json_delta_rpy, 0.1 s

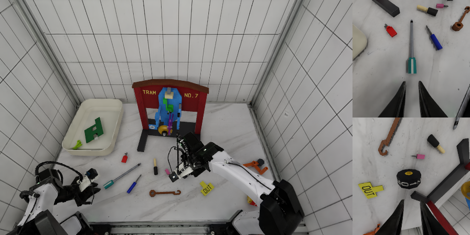R 247 -121 117, 31 18 -93, 74 57 35, 29. L 171 292 50, 42 -52 -75, -78 -62 -1, 24. Camera -120 -62 880, 64 0 -76, 0 -100 0

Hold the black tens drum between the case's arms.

{"right": {"position": {"x": -0.3, "y": 0.1, "z": 0.5}}}
